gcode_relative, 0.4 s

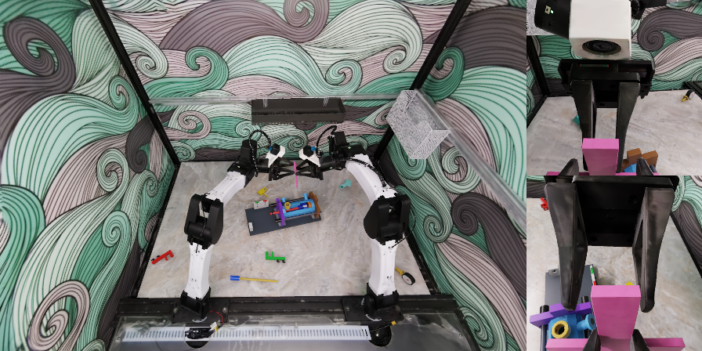R 453 -71 246, 7 89 -45, 100 -5 6, 21. L 450 -39 268, -5 -100 -8, -100 5 -2, 42. Camera -114 61 905, 64 1 -77, -1 -100 -2

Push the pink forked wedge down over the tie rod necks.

T1 G91 G1 X0.0 Y0.0 Z0.0 A0.0 B0.0 C0.0 S0.0
T2 G91 G1 X0.2 Y-1.2 Z0.2 A0.2 B0.0 C0.0 S41.8
